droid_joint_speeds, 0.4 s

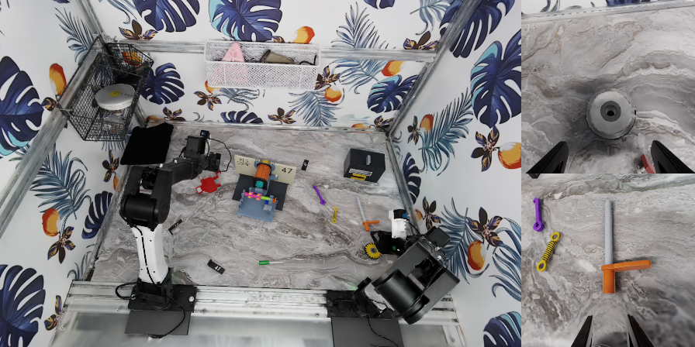R joints -51 74 26 -26 -43 -42, 221 -396 48, 66 27 -70, 7 -95 -30, 29. L joints -9 117 72 0 -1 -1, 519 232 57, 70 -8 -71, -11 -99 0, 74. Camera -144 17 936, 56 0 -83, 3 -100 2

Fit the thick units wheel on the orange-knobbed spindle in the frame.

[0.25, -0.01, -0.12, 0.40, 0.19, 0.30, 0.67, 0.01, 0.25, 0.20, 0.08, 0.02, -0.01, 0.21]
